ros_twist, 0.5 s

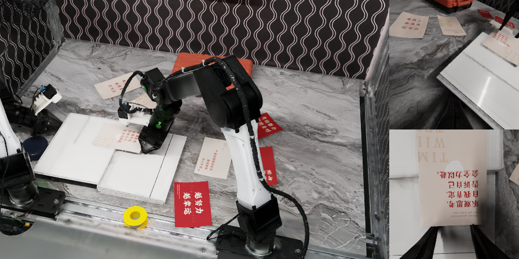R 245 47 41, -1 39 -92, 100 -3 -2, 56. L 269 333 24, 41 -72 -56, -78 -60 20, 0. Camera -569 -286 938, 70 17 -70, 23 -97 0

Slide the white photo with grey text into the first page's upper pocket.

right_twist: {linear: {x: -0.004, y: 0.004, z: -0.009}, angular: {x: 0.00, y: 0.01, z: 0.00}}
right_gripper: {position: 0.056}
left_twist: {linear: {x: 0.000, y: 0.000, z: 0.000}, angular: {x: 0.00, y: 0.00, z: 0.00}}
left_gripper: {position: 0.000}
